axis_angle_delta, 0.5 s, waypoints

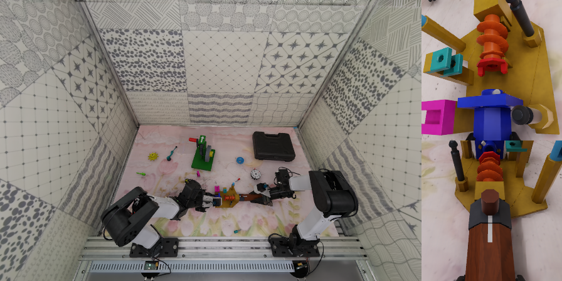R 216 -155 24, -1 87 -49, 100 1 -1, 32. L 209 53 31, 34 -71 -62, -88 -1 -48, 25. Camera -116 76 888, 64 -1 -77, 0 -100 2

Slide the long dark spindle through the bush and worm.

right position: 0.0 0.0 0.0; rotation: 0.51 -0.86 0.00 0.1; gripper: 0.0
left position: 0.4 -0.2 1.0; rotation: -0.06 -1.00 0.04 19.8; gripper: 0.1
